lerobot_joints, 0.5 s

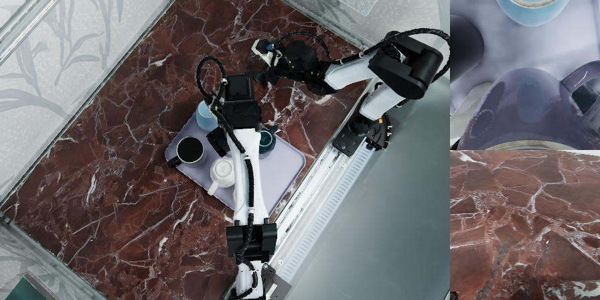R joints 5 89 22 40 -1 -6, 379 -277 66, 88 7 -47, 13 -99 9, 94. L joints -50 123 123 -85 -5 -33, 285 -15 156, 10 1 -99, -30 -95 -4, 84. Camera 167 168 1040, 12 -16 -98, -81 -58 -1
{"right_j1.pos": 4.7, "right_j2.pos": 89.4, "right_j3.pos": 21.6, "right_j4.pos": 40.1, "right_j5.pos": -0.6, "right_j6.pos": -6.1, "right_grip.pos": 100, "left_j1.pos": -49.7, "left_j2.pos": 123.1, "left_j3.pos": 122.7, "left_j4.pos": -85.4, "left_j5.pos": -4.9, "left_j6.pos": -32.8, "left_grip.pos": 90}

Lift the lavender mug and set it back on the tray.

{"right_j1.pos": 4.7, "right_j2.pos": 89.4, "right_j3.pos": 21.6, "right_j4.pos": 40.1, "right_j5.pos": -0.6, "right_j6.pos": -6.1, "right_grip.pos": 100, "left_j1.pos": -50.2, "left_j2.pos": 122.1, "left_j3.pos": 124.5, "left_j4.pos": -86.5, "left_j5.pos": -4.9, "left_j6.pos": -33.5, "left_grip.pos": 73}
